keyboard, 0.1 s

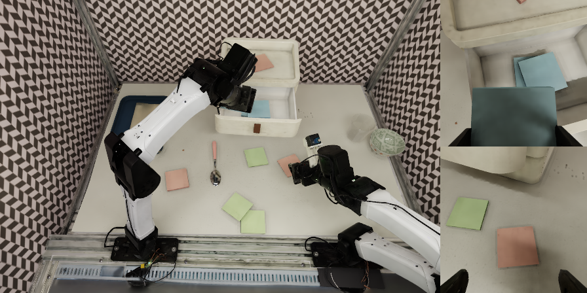R 252 749 446, -22 63 74, 96 -1 29, 85. L 32 574 561, 20 79 58, 95 -2 -30, 75. Camera 859, -2 82 57, 100 2 0

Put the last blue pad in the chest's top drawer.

R> d3 f13 i1 x1 L> d10 f1 w7 x41
